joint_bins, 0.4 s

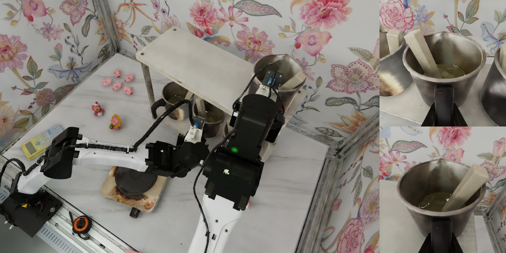R joints 7 84 100 -32 3 1, 447 -270 433, 95 5 -29, 5 -100 1, 18. L joints -56 137 114 -15 -58 -31, 454 -102 158, 94 13 -33, 12 -99 -5, 18. Camera 51 -301 880, 47 28 -84, 51 -86 0

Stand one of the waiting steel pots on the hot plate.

128 127 127 130 127 128 0 128 129 131 125 128 127 0
